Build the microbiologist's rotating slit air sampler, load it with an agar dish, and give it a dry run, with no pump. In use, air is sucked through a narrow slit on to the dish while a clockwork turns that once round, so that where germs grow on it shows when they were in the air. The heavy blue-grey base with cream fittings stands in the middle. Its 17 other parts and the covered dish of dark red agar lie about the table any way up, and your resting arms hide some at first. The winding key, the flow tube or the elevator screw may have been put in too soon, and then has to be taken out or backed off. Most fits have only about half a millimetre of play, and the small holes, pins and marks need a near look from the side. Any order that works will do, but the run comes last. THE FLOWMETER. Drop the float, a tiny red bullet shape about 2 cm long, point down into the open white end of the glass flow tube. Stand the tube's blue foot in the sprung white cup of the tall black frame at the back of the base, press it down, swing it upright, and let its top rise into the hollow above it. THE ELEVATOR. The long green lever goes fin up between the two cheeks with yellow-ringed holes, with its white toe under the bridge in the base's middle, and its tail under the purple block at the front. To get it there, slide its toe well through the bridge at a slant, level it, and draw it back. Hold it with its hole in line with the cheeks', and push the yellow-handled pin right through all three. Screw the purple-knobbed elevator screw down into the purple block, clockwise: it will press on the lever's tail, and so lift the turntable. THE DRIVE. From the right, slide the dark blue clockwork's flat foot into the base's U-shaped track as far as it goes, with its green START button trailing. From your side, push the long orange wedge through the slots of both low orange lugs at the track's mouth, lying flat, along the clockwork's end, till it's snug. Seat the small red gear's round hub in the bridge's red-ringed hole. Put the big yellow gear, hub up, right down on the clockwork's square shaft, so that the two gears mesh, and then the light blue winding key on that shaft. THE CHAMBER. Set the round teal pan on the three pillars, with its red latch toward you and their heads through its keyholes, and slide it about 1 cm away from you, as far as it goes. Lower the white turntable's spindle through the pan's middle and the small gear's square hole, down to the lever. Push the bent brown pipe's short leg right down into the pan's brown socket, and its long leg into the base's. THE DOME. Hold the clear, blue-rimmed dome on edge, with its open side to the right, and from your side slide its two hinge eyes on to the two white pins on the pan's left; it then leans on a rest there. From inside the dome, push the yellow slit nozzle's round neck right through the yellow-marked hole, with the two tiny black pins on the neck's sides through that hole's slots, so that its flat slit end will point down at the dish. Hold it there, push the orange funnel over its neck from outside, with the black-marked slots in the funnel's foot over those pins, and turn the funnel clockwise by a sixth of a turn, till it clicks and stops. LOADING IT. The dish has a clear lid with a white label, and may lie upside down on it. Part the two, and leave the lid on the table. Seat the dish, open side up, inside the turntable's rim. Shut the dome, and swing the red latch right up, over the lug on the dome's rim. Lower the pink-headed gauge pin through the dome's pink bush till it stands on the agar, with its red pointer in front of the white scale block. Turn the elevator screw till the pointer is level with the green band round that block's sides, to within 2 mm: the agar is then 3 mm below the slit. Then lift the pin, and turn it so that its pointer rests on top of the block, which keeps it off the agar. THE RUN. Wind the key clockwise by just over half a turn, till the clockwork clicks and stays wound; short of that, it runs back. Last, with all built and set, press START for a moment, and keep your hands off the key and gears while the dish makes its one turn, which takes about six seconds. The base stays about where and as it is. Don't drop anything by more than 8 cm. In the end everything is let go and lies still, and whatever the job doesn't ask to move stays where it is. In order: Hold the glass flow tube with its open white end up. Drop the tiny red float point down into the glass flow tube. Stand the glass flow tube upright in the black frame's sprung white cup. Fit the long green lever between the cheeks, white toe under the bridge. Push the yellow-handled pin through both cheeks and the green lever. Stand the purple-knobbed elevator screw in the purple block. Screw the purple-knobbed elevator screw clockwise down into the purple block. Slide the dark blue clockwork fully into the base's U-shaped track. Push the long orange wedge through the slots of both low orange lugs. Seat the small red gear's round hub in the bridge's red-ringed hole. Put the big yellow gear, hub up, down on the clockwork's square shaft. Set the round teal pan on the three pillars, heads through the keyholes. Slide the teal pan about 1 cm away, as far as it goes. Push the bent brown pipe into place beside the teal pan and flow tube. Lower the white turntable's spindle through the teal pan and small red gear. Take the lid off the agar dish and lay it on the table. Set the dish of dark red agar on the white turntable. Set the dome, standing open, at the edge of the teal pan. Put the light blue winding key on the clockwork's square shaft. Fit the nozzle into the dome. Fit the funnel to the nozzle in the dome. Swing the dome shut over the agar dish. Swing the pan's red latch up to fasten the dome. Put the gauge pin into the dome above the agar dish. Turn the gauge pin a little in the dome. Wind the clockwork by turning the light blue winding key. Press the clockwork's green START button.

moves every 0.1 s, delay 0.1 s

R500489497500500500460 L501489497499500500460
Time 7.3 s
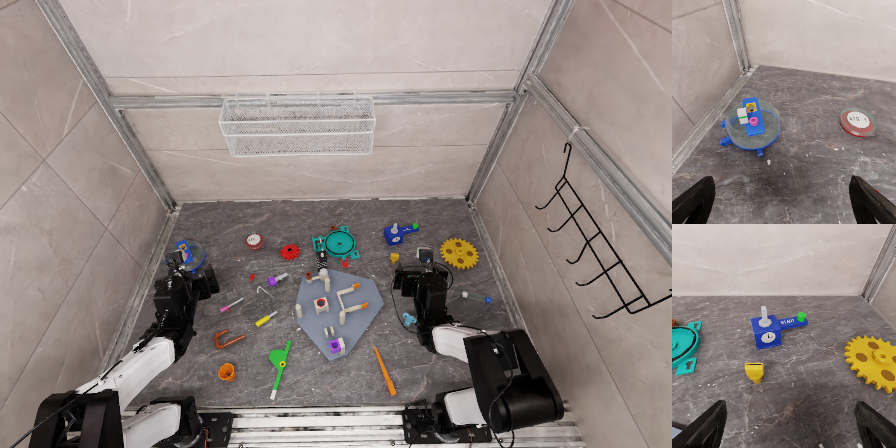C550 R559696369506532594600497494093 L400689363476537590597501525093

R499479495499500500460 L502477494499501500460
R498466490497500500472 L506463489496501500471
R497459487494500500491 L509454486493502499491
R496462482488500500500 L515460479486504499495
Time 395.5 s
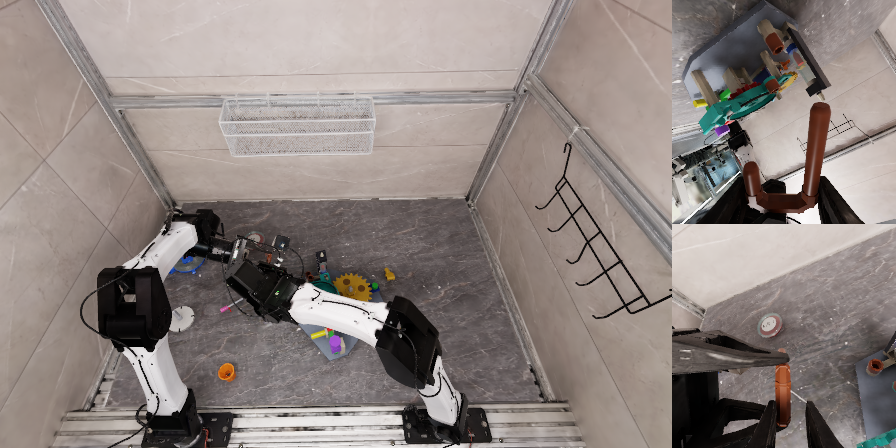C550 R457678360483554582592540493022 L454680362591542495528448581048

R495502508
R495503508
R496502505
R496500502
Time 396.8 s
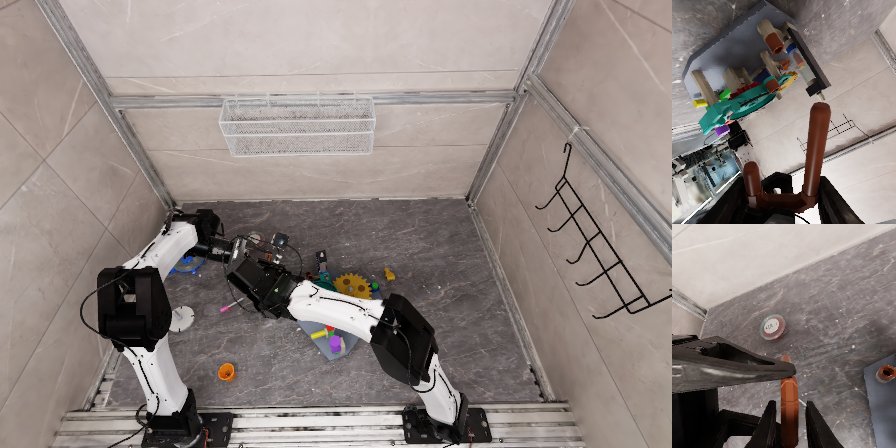C550 R455679362481554582591541494017 L454680362591542495528448581048

R501500500500500500494
R501500500500500500495
R501500500500500500495
R501500500500500500495
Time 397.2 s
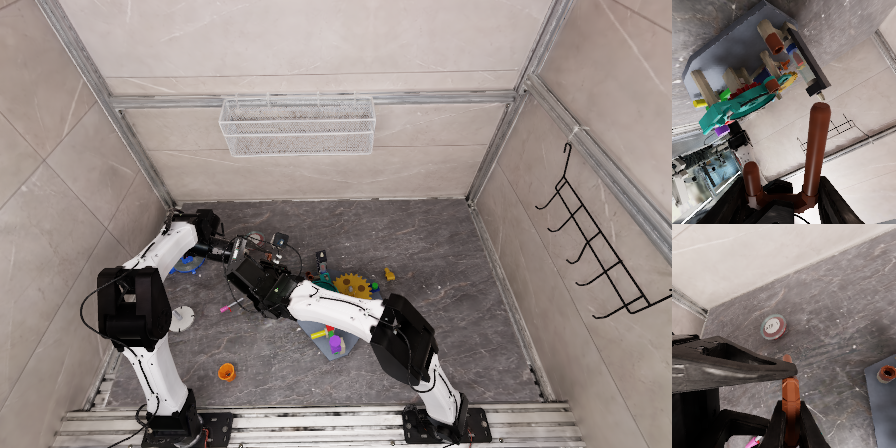C550 R455679362481553582591541494010 L454680362591542495528448581048

hold
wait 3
L500501500499500500524
L500501500499500500524
L500501500499500500517
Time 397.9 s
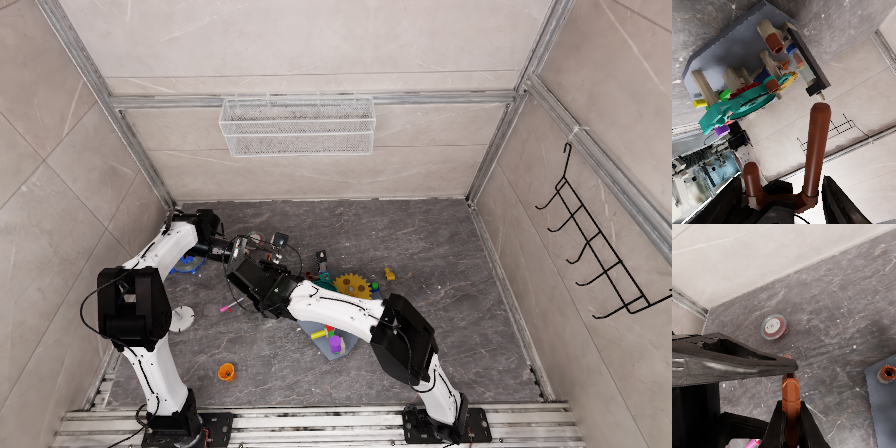C550 R455679362480553582591542495010 L454680362591542495528448581062

hold
hold
hold
hold
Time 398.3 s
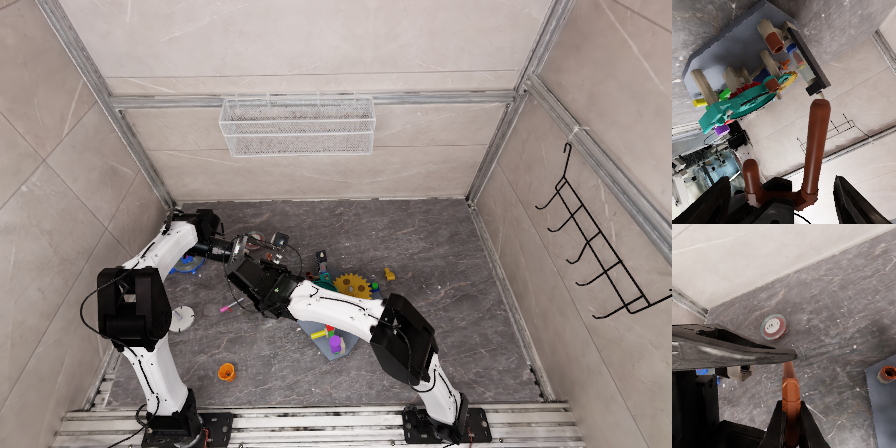C550 R455679362481553582591541495010 L454680362591542495528448581071

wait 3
L495500501
L490498502500500501500
L487496501
L485496500
L479495497501501501500
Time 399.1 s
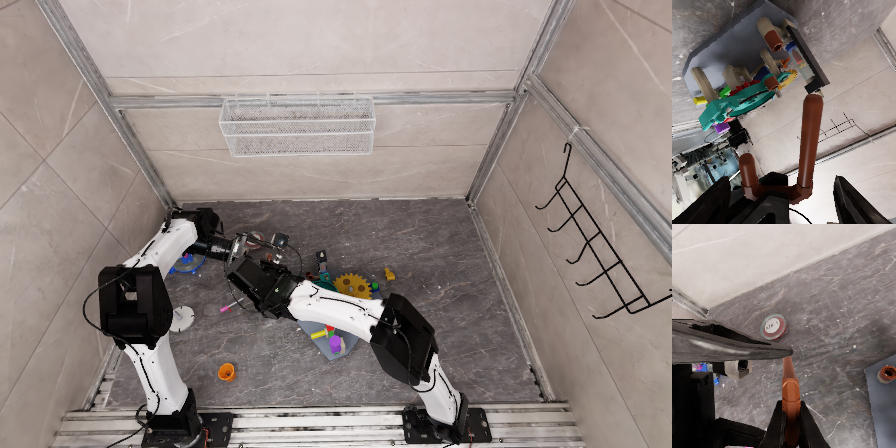C550 R455679362481554582591541495010 L453679363591541494529449581071

L476494495502502501500
L468491497521507503500
L463488500540512505500
R509508492491491490490 L464489501550514507500
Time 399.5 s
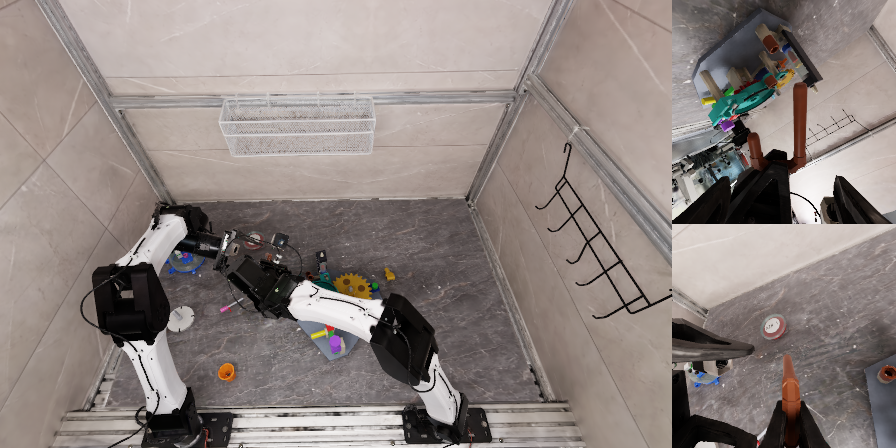C550 R455679362481554582591541495010 L446677364591542496530441575071

R518517485482482480490 L468487499554515508500
R531515483474476474490 L473486496555515510500
R540507485471473473490 L476486495556514511500
R543497489471472475490 L478492496556513513469
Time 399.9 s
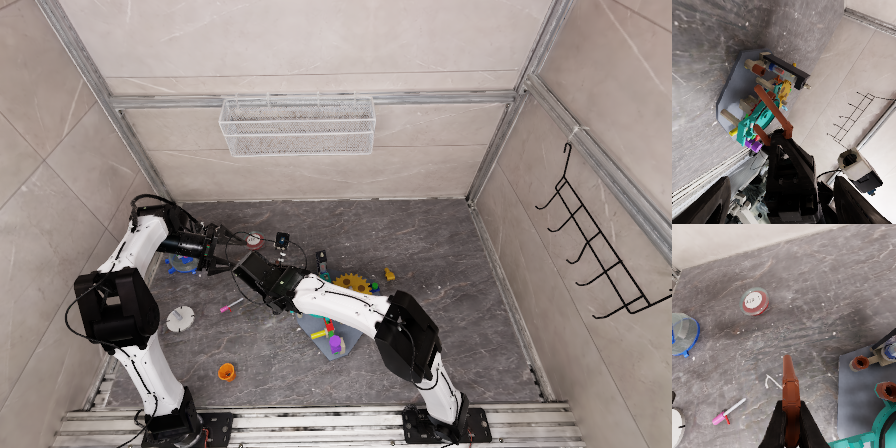C550 R462685360482570569597523502010 L437674364589546506541417538071

R545494490471472477490 L480496497556513514469
R540497496474473479490 L482500498557513516483
R535503502476475481490 L483501499557512518500
R519522515483482487490 L486503498557512520500
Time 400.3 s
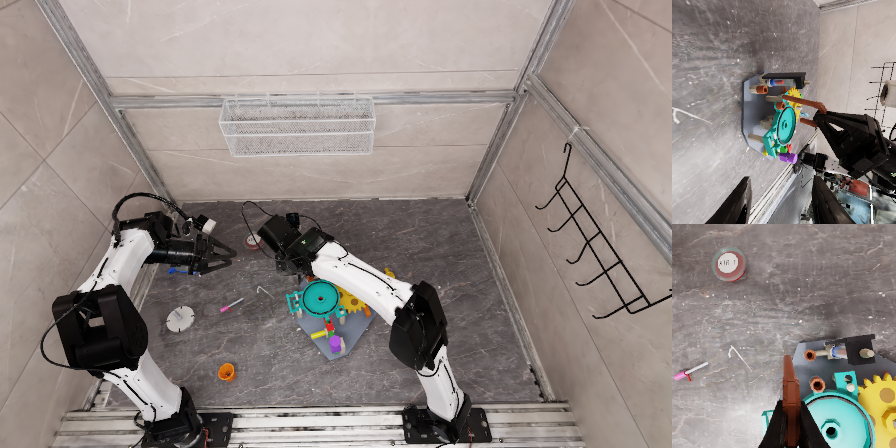C550 R475678364484586549598507520010 L432674361586548519550414492041

R506538524489490493490 L487503499557511521500
R504550509490494493490 L490506499557511522500
R504549495490496494490 L491508499558510523500
R501534492493497496490 L495510497557509524500
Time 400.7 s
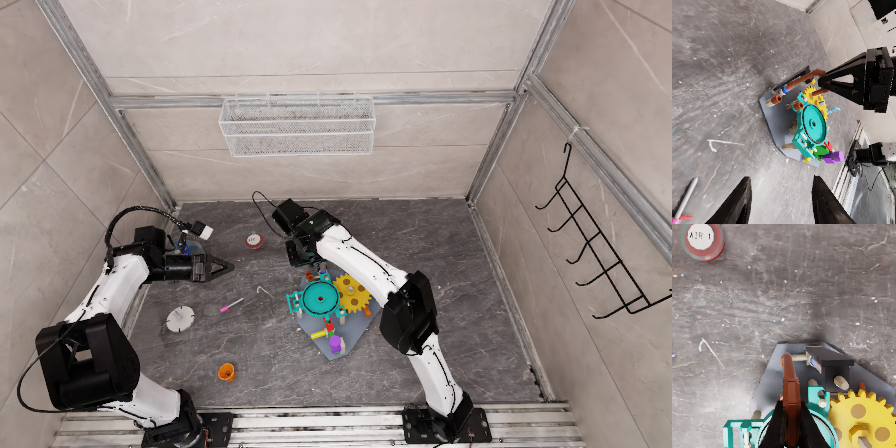C550 R481686370489592538596500528010 L431677356581549532558436450041

R498519495496498499490 L498510496557508525500
R494505500 L501513493551507524500
R494505500 L505516489545506522500
R495505499 L506517488533505517500
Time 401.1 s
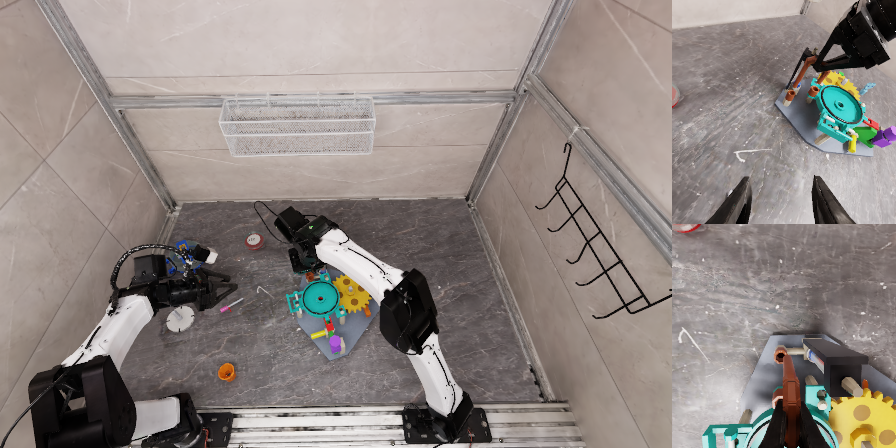C550 R482691368492594534596498529010 L433685349576546546561473426041

R495504499 L508516486523504512500
R496503499 L502506496517502509500
R497504499 L499499502514501507500
R498504500 L497494506512500505500
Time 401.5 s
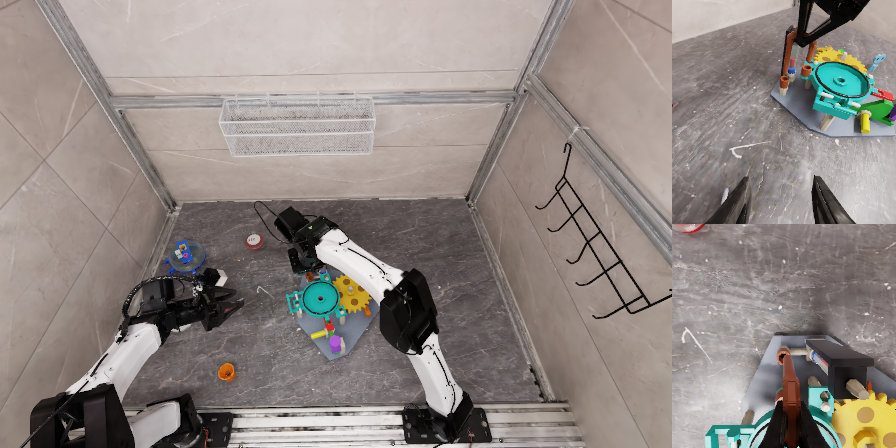C550 R482692368490594534596500529010 L436692342574545549559489420041

R498503500 L497495506510500504500
R499503500 L498496504509500504500
R499503500 L498496504508500504500
R499503500 L498496503507500503500
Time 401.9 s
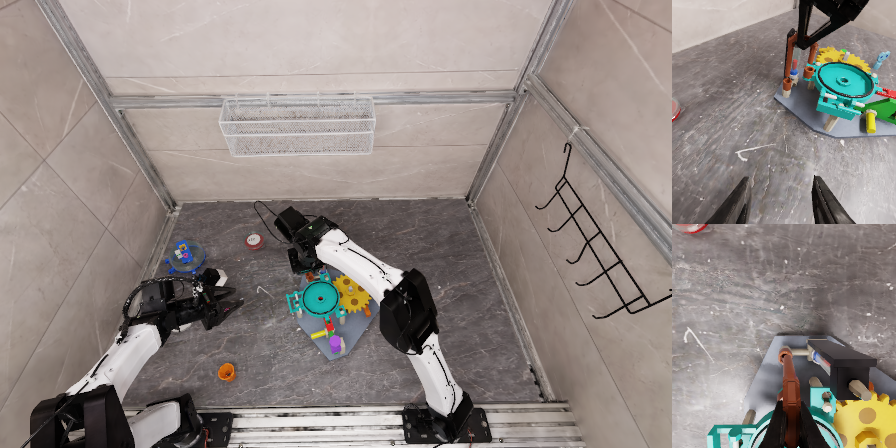C550 R481692368490594533596500529010 L435692343574544551559494420041

R499503500 L499497503505500502500
R499502500
hold
hold
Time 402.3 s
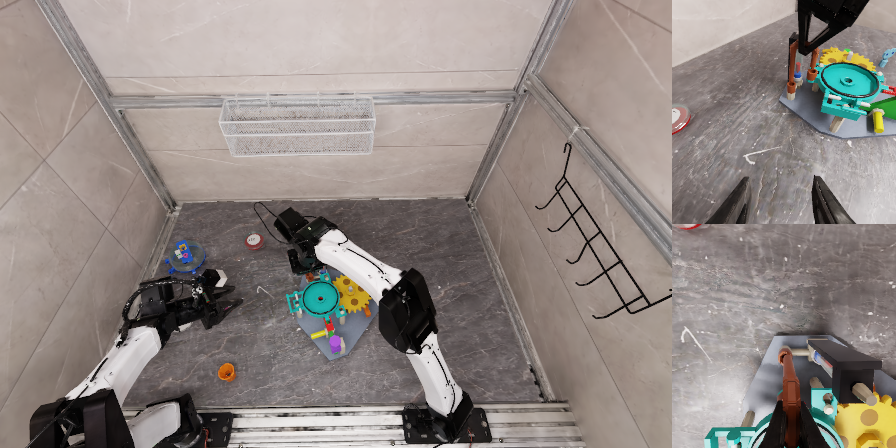C550 R481693368490594533596500529010 L435691344573543554559500420041

R500498500
R500498500
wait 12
R500500500
R499502499500500499490
R499504498
R499506498
R500508499
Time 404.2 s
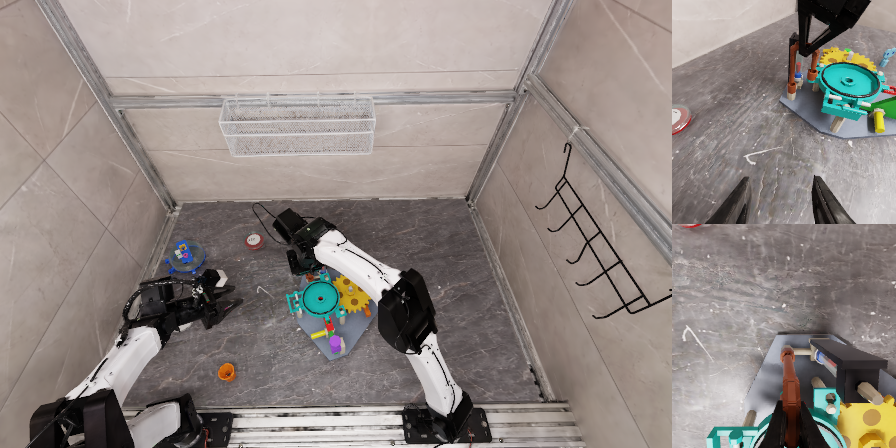C550 R480693368490594533595500530010 L435691344572543554559500420041

R501510500500500498490
R502510500
R502509500
R502509500
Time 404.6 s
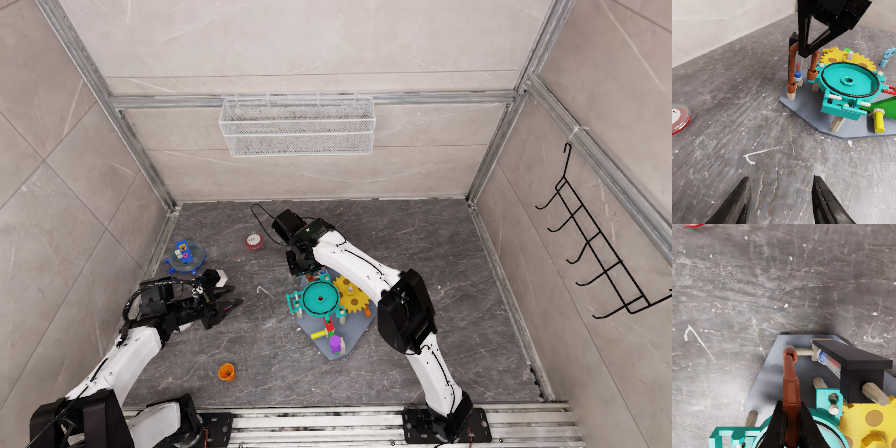C550 R480693368490594533595500531010 L435691344573543553559500420041

R502509500
R502509500
R502509500
R502508500
R502506500
R501504500
R500503500
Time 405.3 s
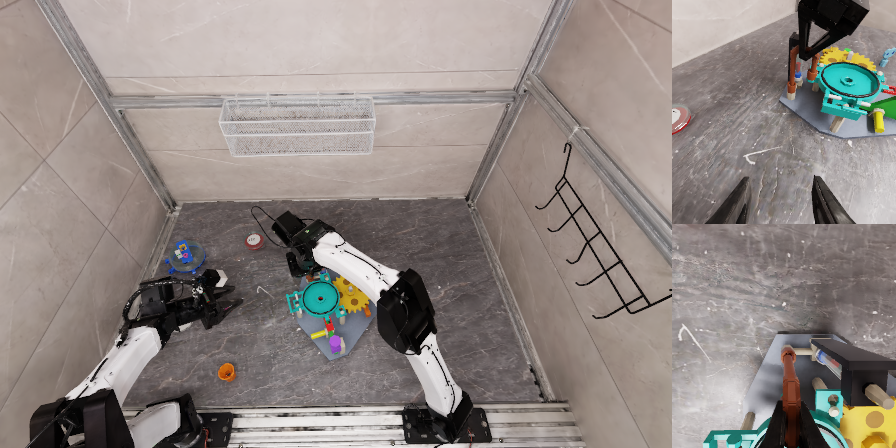C550 R481695367491594533595498530010 L435691344573543553559500420041

R500502500
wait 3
R501506498498500499490
R502510497
R502511497
R502510497
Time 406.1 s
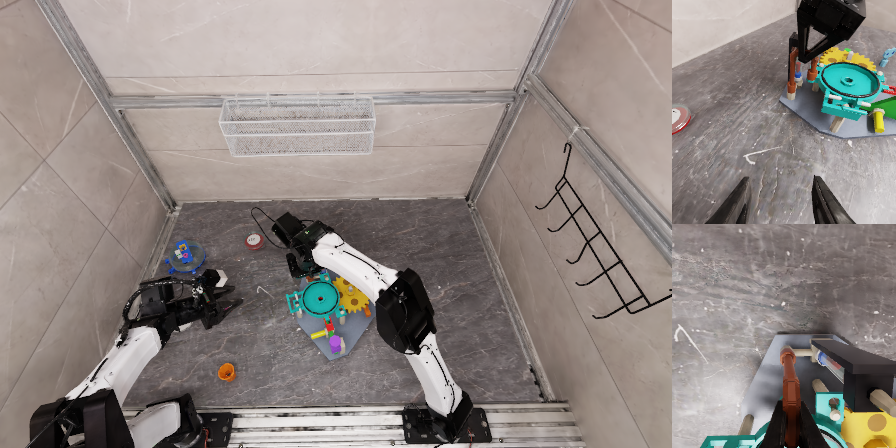C550 R480696368492594533595498530010 L435691344573543553559500420041

R503508497
R503509497497500499490
R503509497
R502506498498501500490
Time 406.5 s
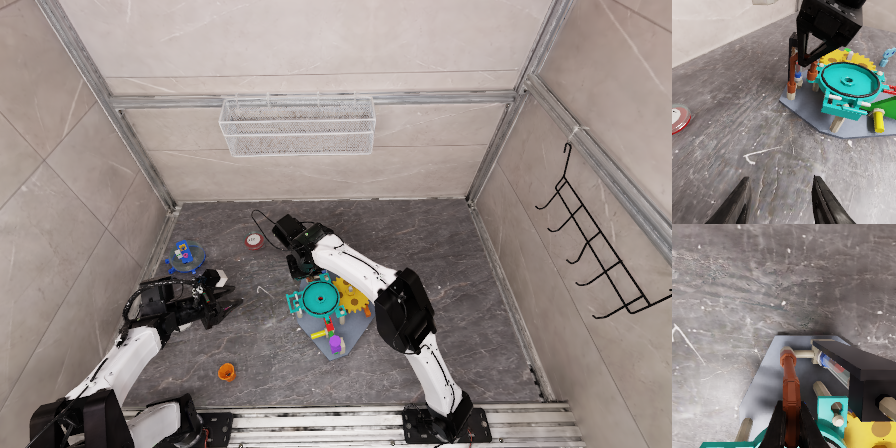C550 R480698368492594533595498531010 L435691344573543553559500420041

R501502499499501501490
R501502499
R501502499
R501502499
R501502499
R501502499
R501502499
R501502499
R501502499
R501502499499500500523
R501502499499500500523
R501502499499500500518
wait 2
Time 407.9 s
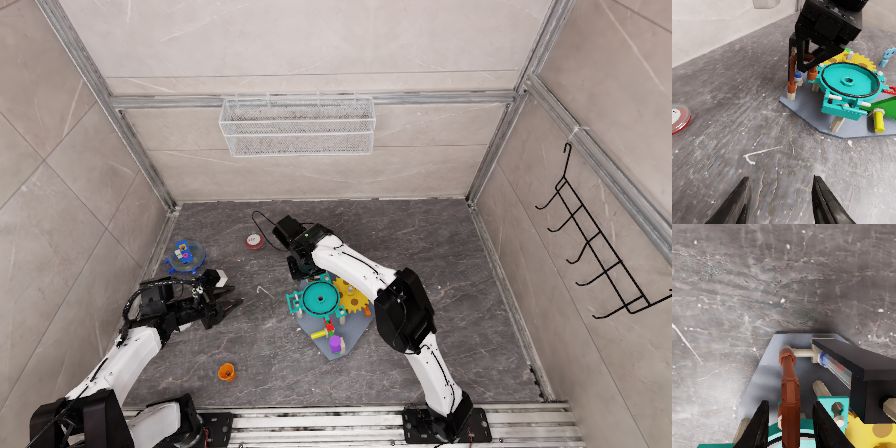C550 R481699367492594532595497531032 L435691344573543553559500420041

hold
hold
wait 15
R500496500 L487507492490490502487
R500493499 L474515484480479504487
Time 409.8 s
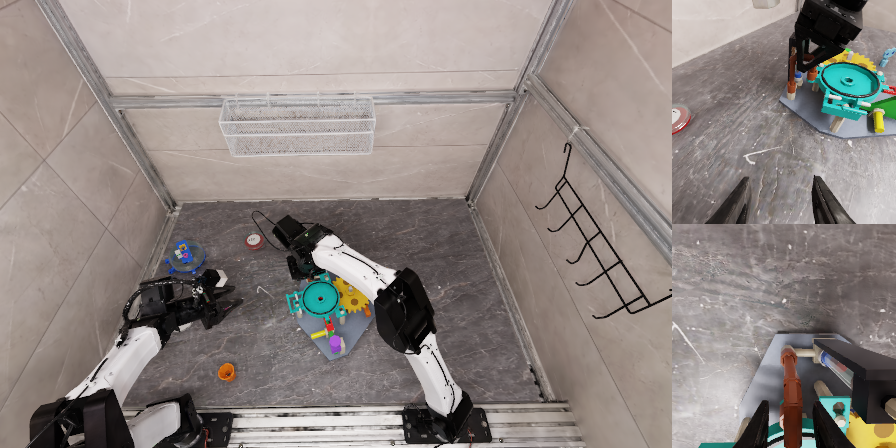C550 R480698367492594532595498531032 L435691344572544553560500420038

R500489498 L459518480476469507493
R502487496 L447521481474462508500
R506483493498501498500 L440523482474458509500
R509480489496501497500 L437523483474457509500
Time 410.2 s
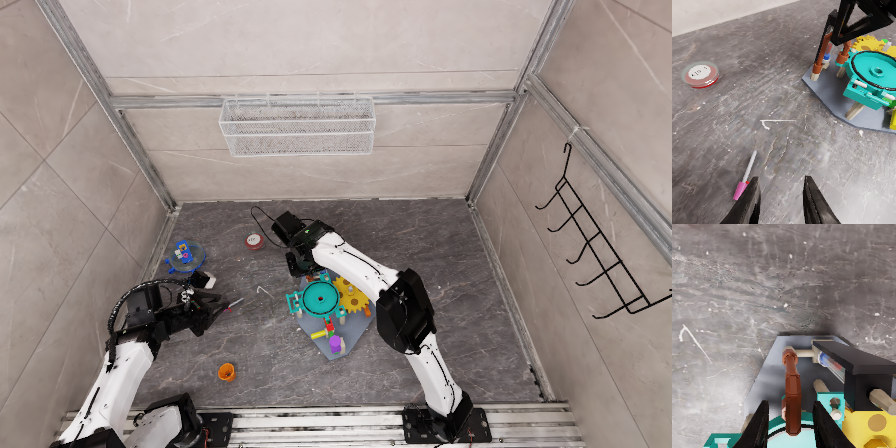C550 R480694368491594533595499531032 L424692340553556563579493439028

R505465475486502505500 L434521485476456510500
R501455462476502514500 L432517487477455510500
R504450464471505523500 L430512490480455511500
R511452470468508529500 L429509492482455512500
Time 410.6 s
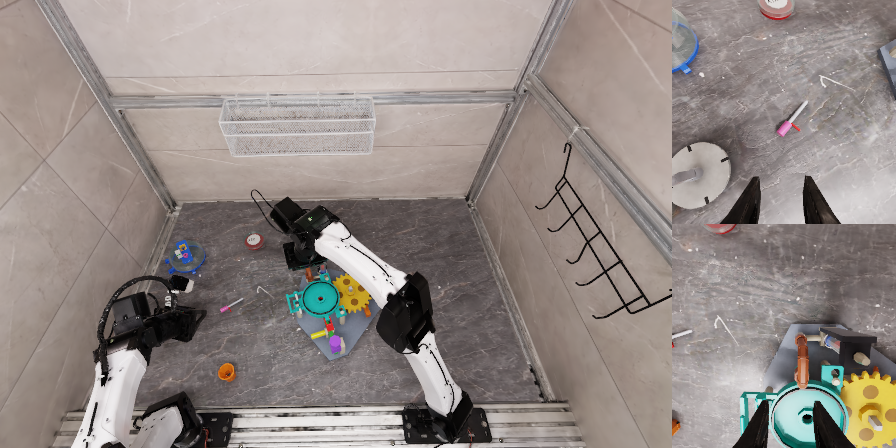C550 R478680363480595525595511530032 L407698335522574563597490478028

R516458478466511531500 L435507503487461511500
R515456480467511533500 L441505513492467510500
R509448480469510536540 L459513513493479507500
R506443480470509538540 L474520510493487504500
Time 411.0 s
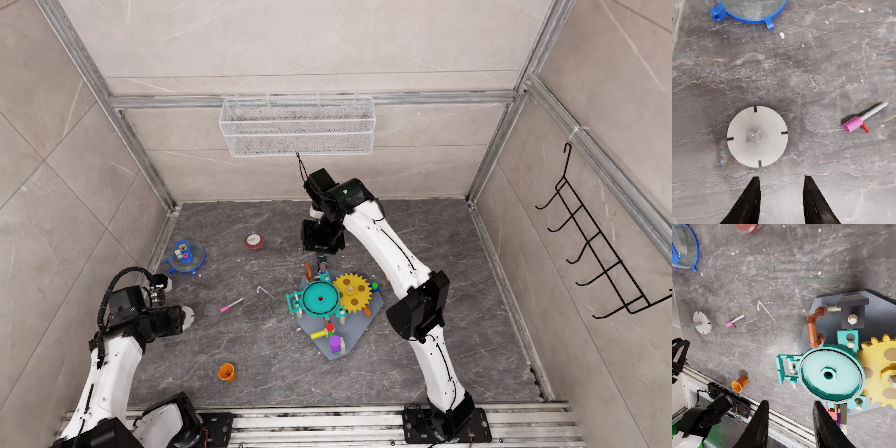C550 R485668362455589503589545509042 L392703335496585553599497512028

R508436481472509539536 L484514507496493503500
R510431483474509540517 L488506505499495503500
R513434482478509536508 L490499505501496503500
R515442483480508532500 L491499504501497503500
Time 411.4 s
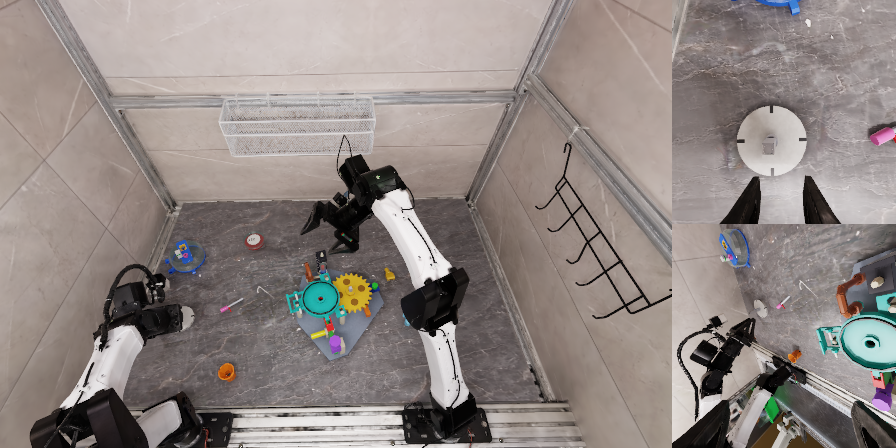C550 R489656361427568490568571481088 L389708336493587548598498519028

R512457485486506524500 L492500503500497503500
R511469488490504517500 L492500503500498503500
R505479489494502511500 L493500502500498502500
R502483491498500508500 L495500502
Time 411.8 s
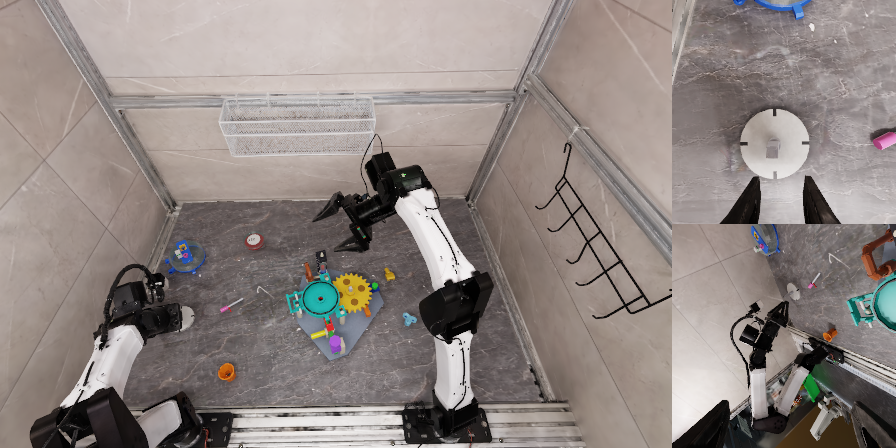C550 R494647359415551488551578463088 L388708337491587548598499520028

R500485491500499506500 L497499501
R500485492501499505500 L497499501
R501485492502499505500 L498499500
R501486492502499505500
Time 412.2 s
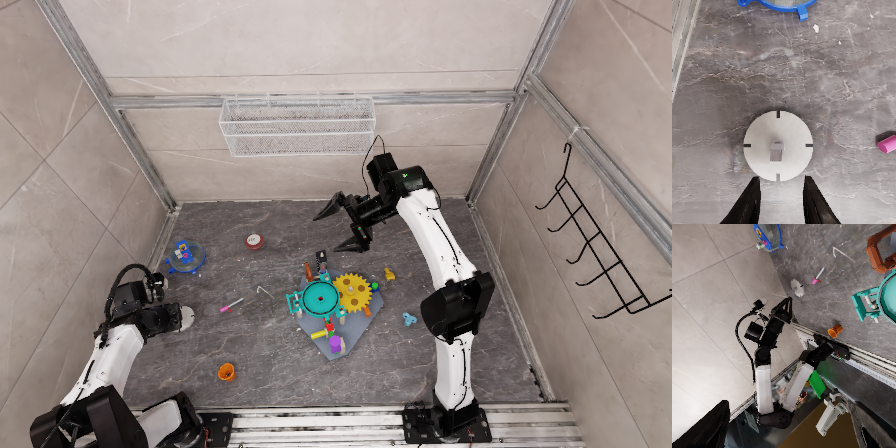C550 R494646359413548487549578461088 L387708337490587548598500521028

R501488493502499504500
R501491496
R501496499
hold
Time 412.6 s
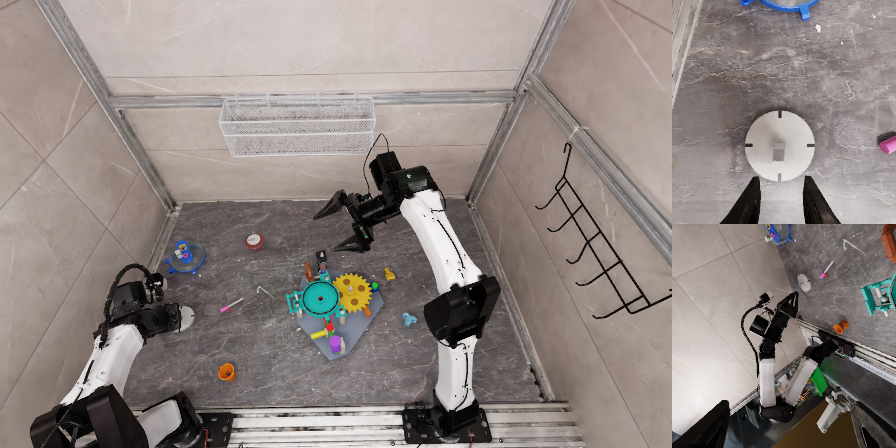C550 R494642357412545487546580462088 L387708337490587548598500521028

hold
R500502501
R500502500
R500502500
R499502500
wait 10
L499506503
L497512506
L497511506
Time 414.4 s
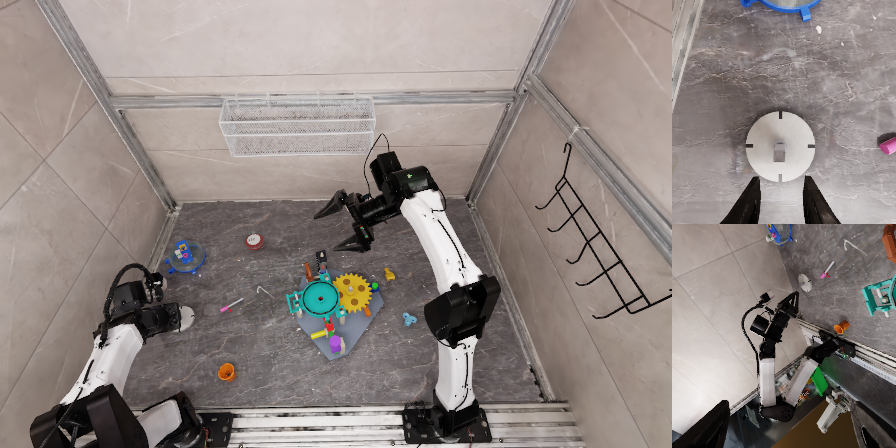C550 R494642357411545487546581463088 L387708338490587548598500521028

L497512508
L498511507
L498514507
L499515505
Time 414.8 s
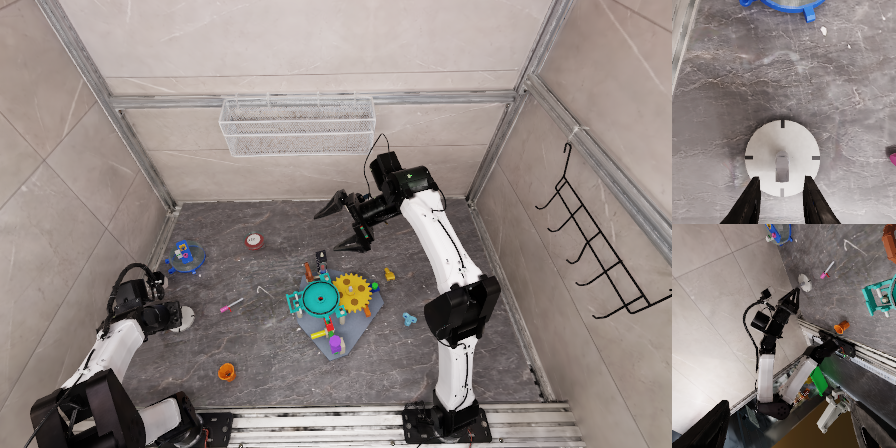C550 R494642357411545487546581463088 L385711340490587548598500521028

L501514503
L501514502
L502513503
L502515503
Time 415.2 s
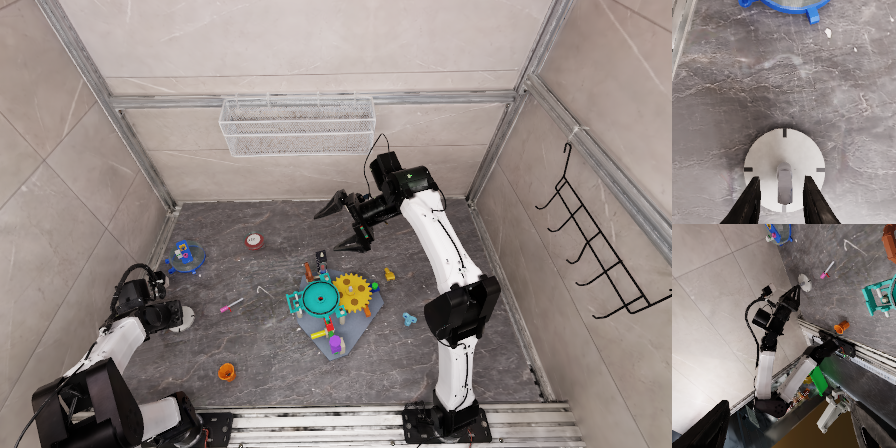C550 R494642357411545487546581463088 L385713342490587548598500521028

L503512501
L504510500
L504507498
L504507498
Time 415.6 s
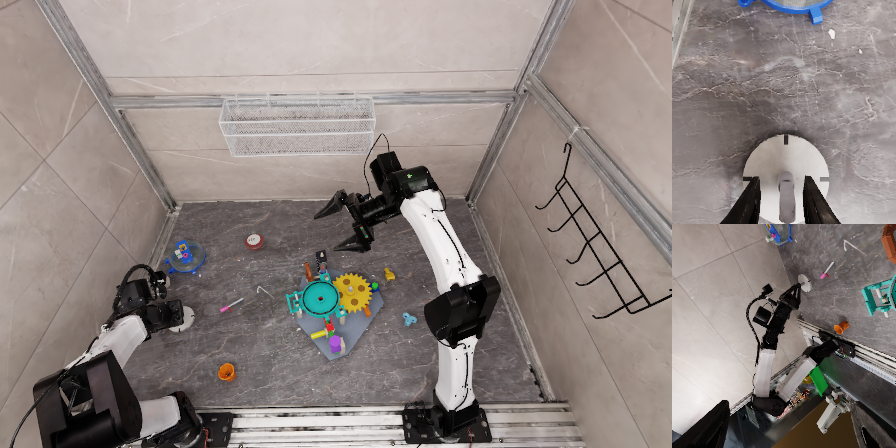C550 R494643357411545487546580463088 L384715343489587549598500521028

L505508497
L505508497
L504507497
L502504498
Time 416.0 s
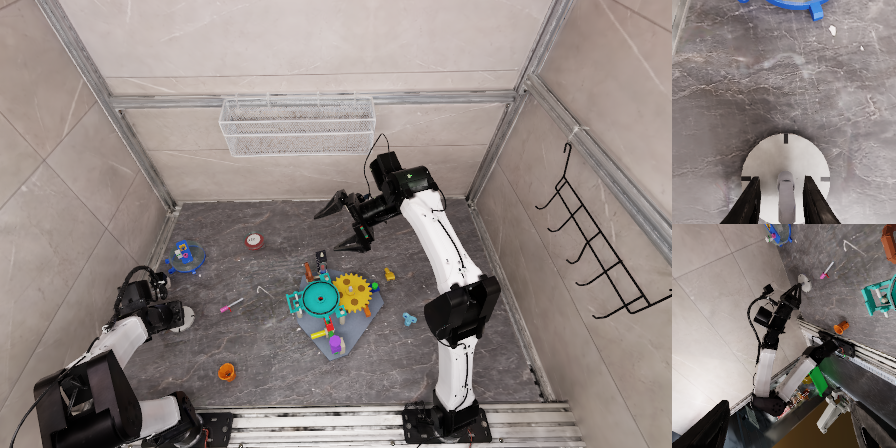C550 R494643357412545487546580463088 L384716342489587548598500521028

hold
hold
hold
L501500500500499500472
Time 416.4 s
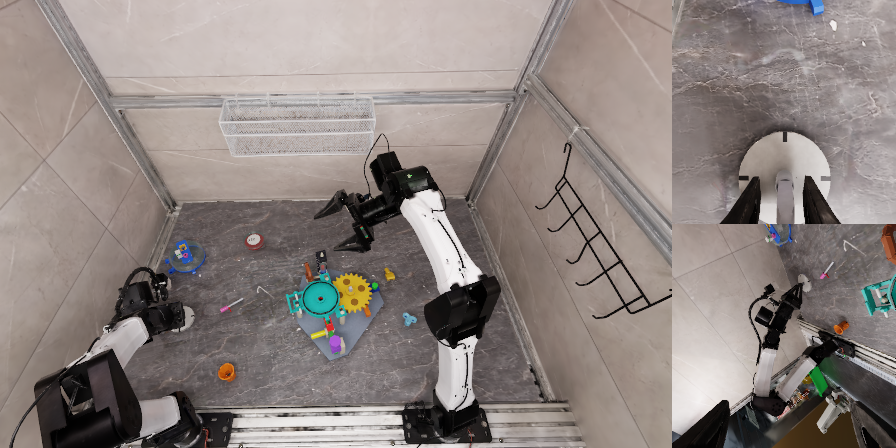C550 R494643357412545487546580463088 L385717342490587548598500522028

L501500500500499500472
L500500500500500500490
L500500499500500500492
L500500499500500500492
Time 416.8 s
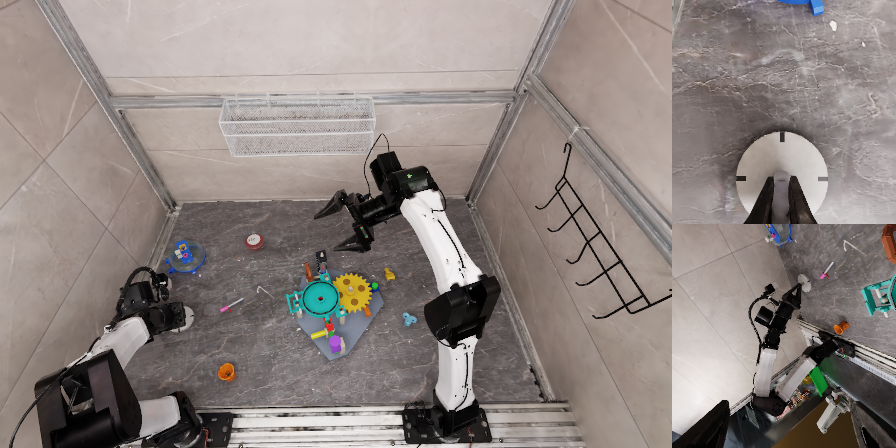C550 R494643357412545487546580463088 L385717342489587548598500522009

L500500500500500500492
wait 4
R494502503501501500500 L504496491495499497492
R488503505502502500500 L508492482491497495492
R486504501501501500500 L512466497504488493492
R486501494501499500500 L513441516519480492492
R491495493 L532429526533478488492
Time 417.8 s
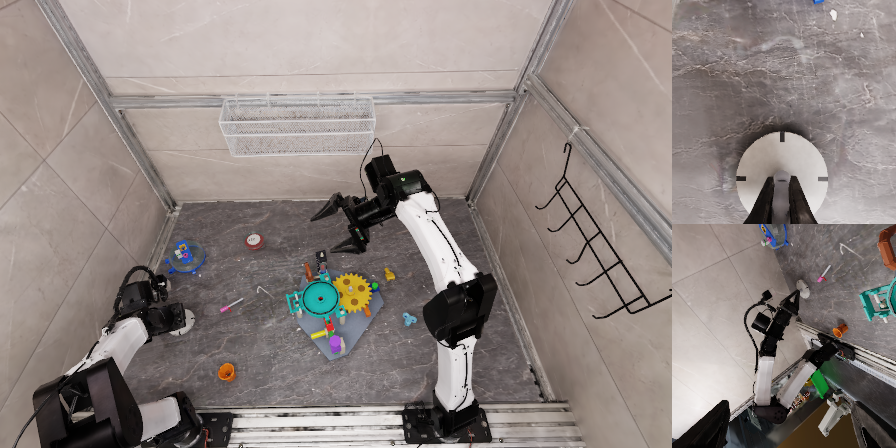C550 R492647358412546487547579461088 L387713340490588547596496527009

R496492494 L548429526539480483492
R499491496 L562435521541484475492
R500492497 L565440518540487469492
R500493497 L563437518539491462492
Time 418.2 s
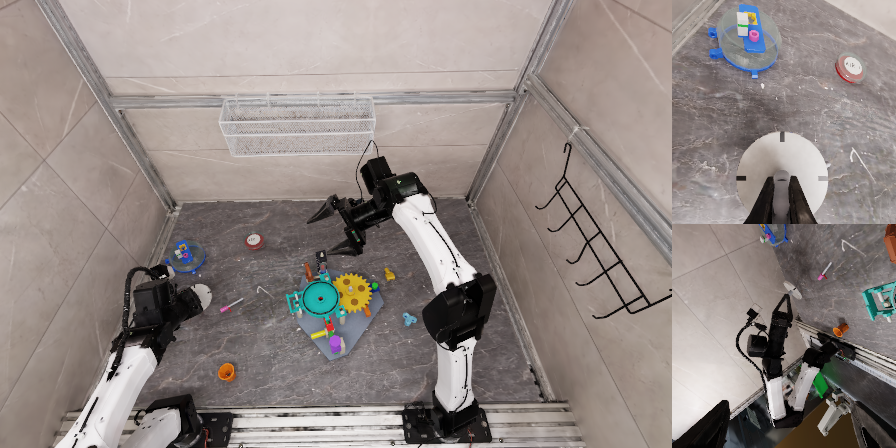C550 R490647357412546486547579461088 L406693346496566575590470531009

R499493497 L563431518539495458492
R499493497 L561427516536499454492
R499495497 L561425514534503451492
R499498499 L559425510531507448492
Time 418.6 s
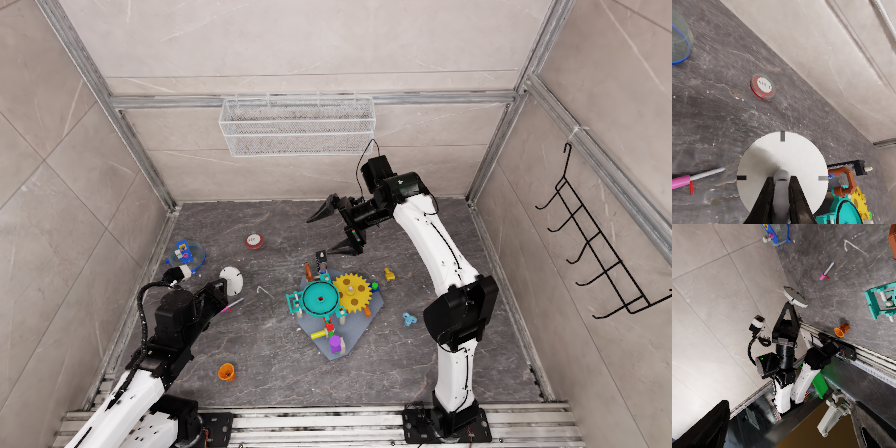C550 R490645357412545487547580462088 L429679349518537591571431514009

L558425507528511447492
L554428503524515447492
L552427501521518447492
L550430498517521448492
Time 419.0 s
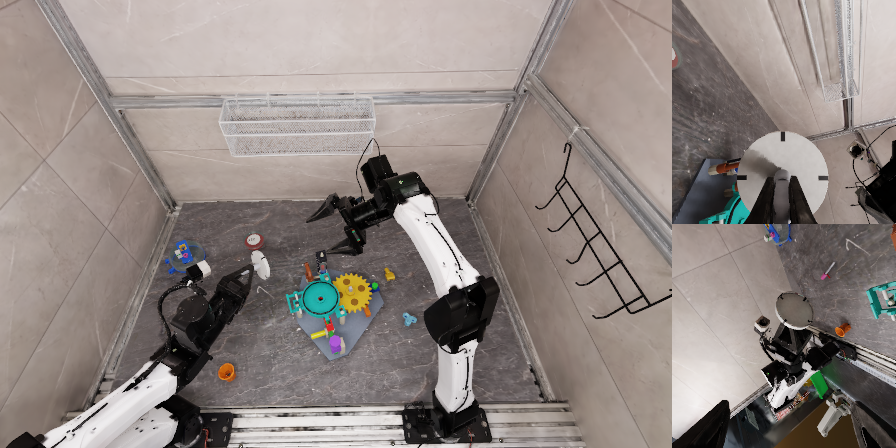C550 R490645356412545487547580463088 L449667352539507592532405494009

L551434496515524449492
L549442498511524455492
L546446500509523460492
L537451502508517469492
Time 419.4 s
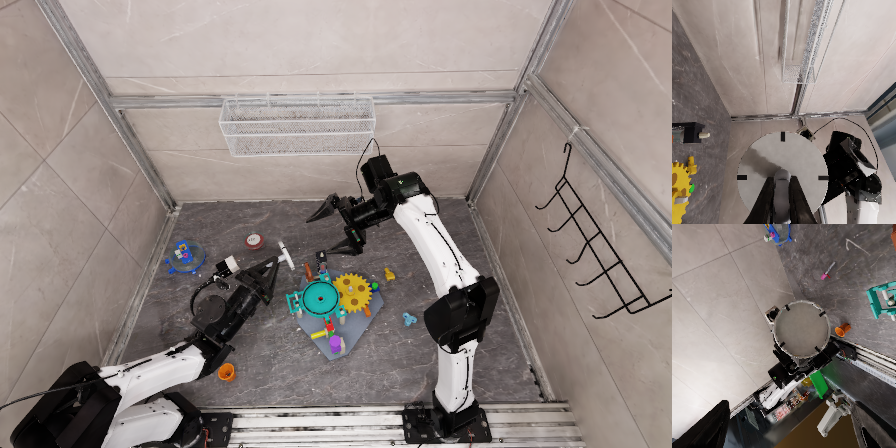C550 R490645356412545487547580463088 L466661354554487583490401491009

L529460502507513477492
L517468499507508485492
L508473498507505490492
L504476496507504494492
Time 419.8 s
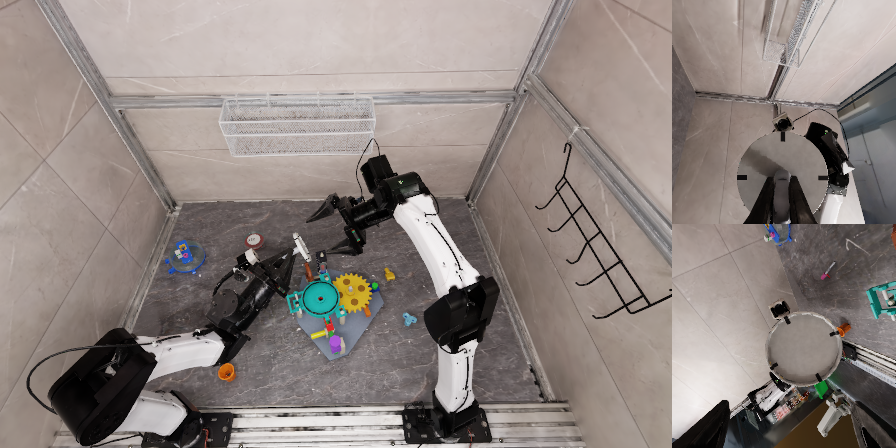C550 R490645356412545487547580463088 L474656356559476577470405492009

L503478497507503495492
L504481498506503496492
L503481498506502496492
L503485499505502497492
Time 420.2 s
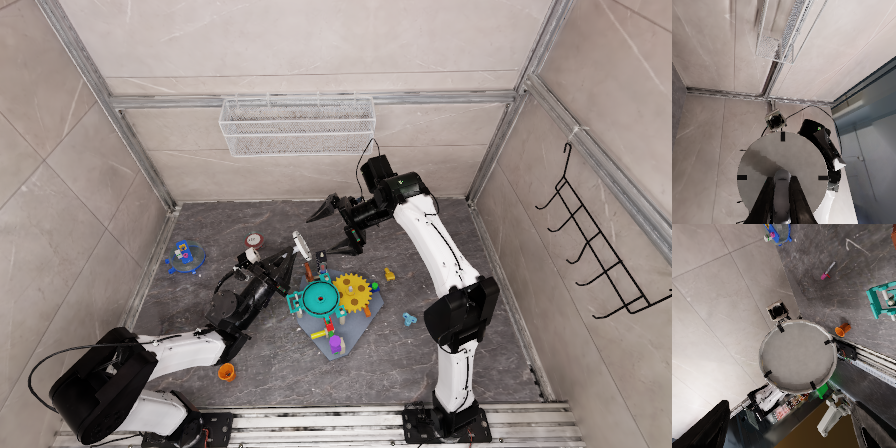C550 R490645356412545487547580463088 L474653355559472575467406491009

L501491499503501499492
L501497499
hold
hold
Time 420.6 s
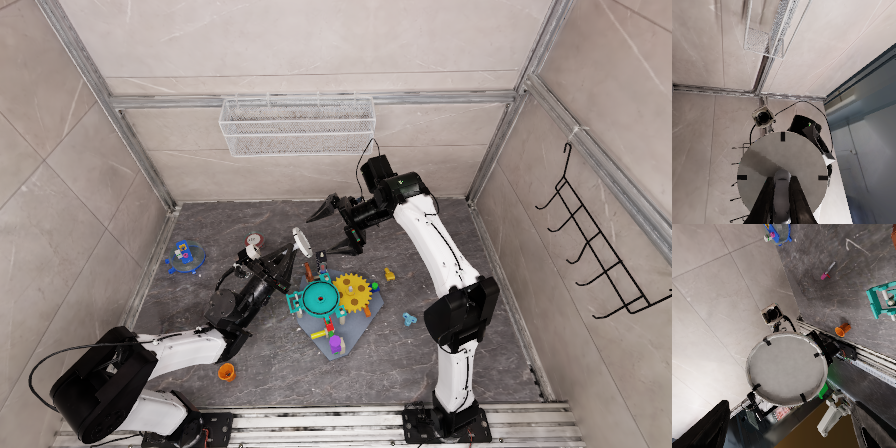C550 R490645356412545487547580463088 L475650355560468573465407488009

hold
R494503500
R488506501
R489506500
R488508500
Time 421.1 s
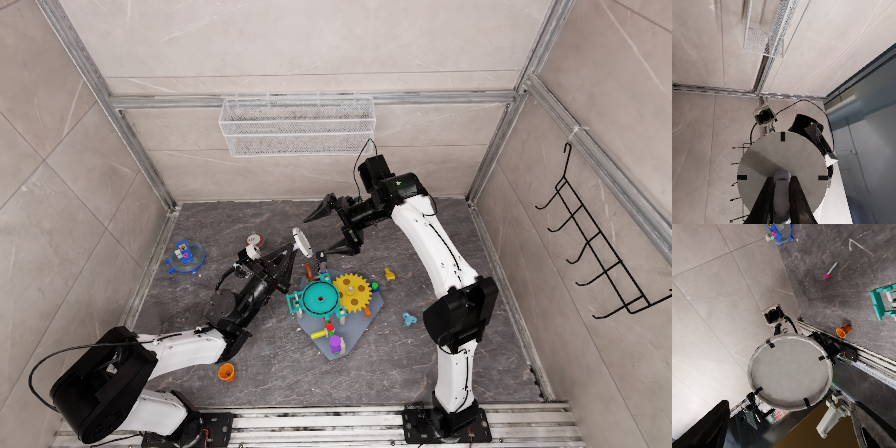C550 R488645356412545487547581464088 L475650355560468573465407488009

R490508501
R490508500500500499500
R491506499
R493504500
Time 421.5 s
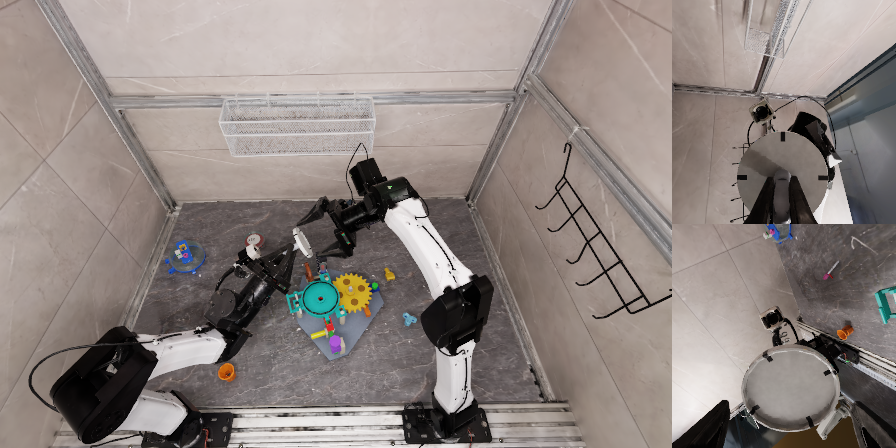C550 R484647356412546486547580464088 L475651355560468573465407488009

R494506500
R494508500
R493508499
R495505500
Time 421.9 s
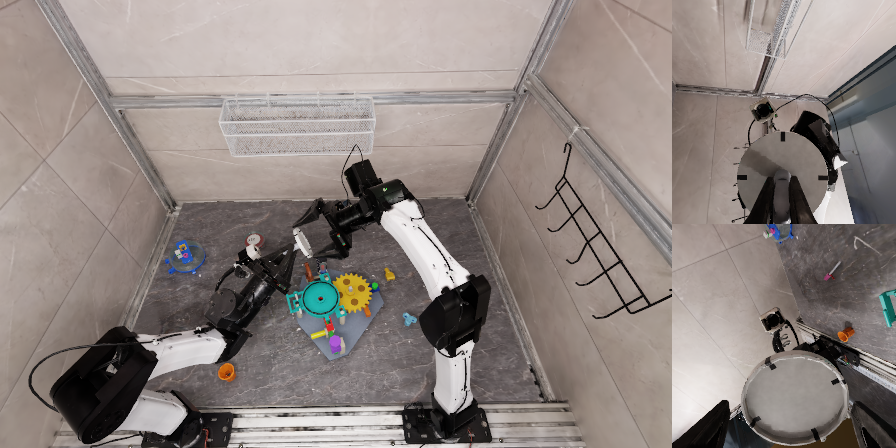C550 R482648356412546486548580464088 L475651355560469574466407488009

R498502500
hold
R501502500
R501502499
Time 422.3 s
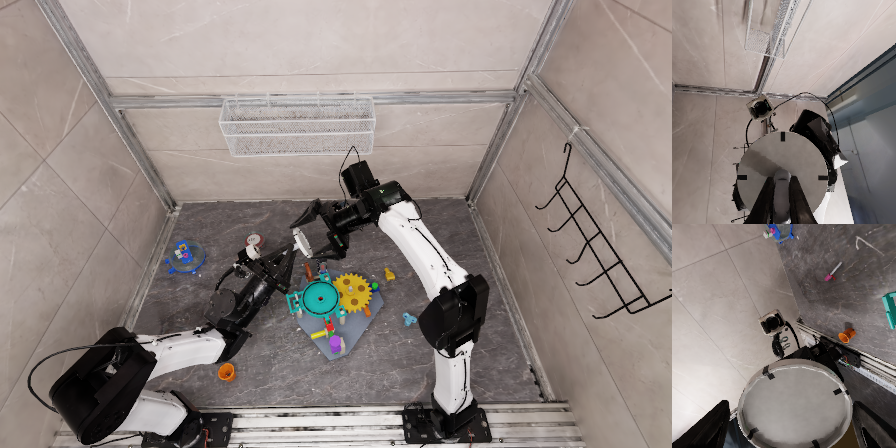C550 R481649356412546486547581465088 L475651355560468573466407488009

R501502499
R501501499
R501498499
R501497499
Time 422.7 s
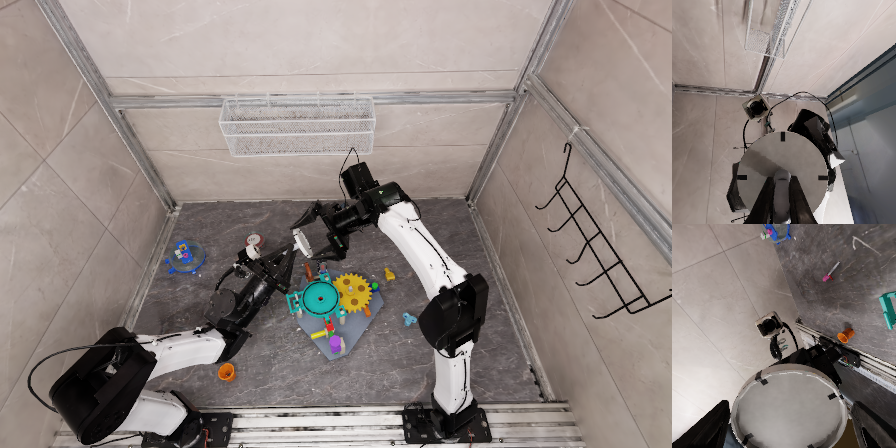C550 R481650356412546486548580463088 L475651355560468573466407488009

R501497499
R501497499
R501497499
R501497499
R501497499
R501498499
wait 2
